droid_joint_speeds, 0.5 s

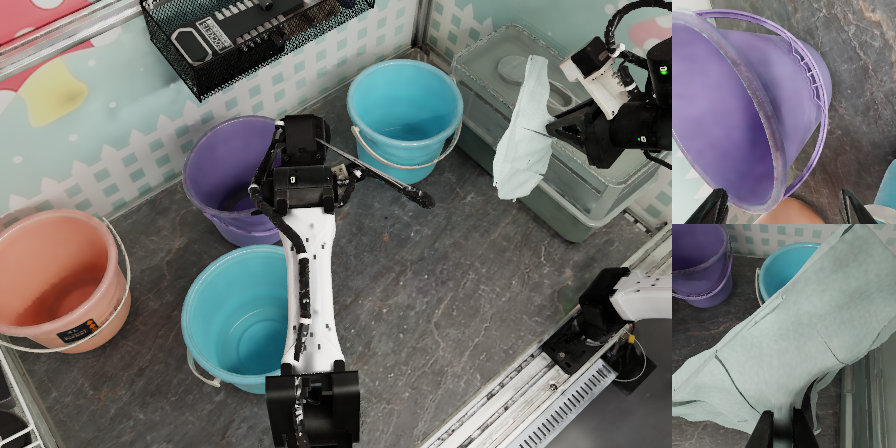R joints 7 57 94 -77 -1 -1, 218 -274 379, 78 11 -62, 15 -99 1, 9. L joints -35 120 127 -66 -13 71, 444 46 222, 55 -10 -83, -82 15 -56, 56. Camera 7 286 962, 41 -32 -86, -62 -79 0

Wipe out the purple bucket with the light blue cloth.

[0.00, 0.00, 0.00, 0.00, 0.00, 0.00, 1.00, 0.01, -0.01, -0.01, -0.01, 0.00, 0.00, 0.39]
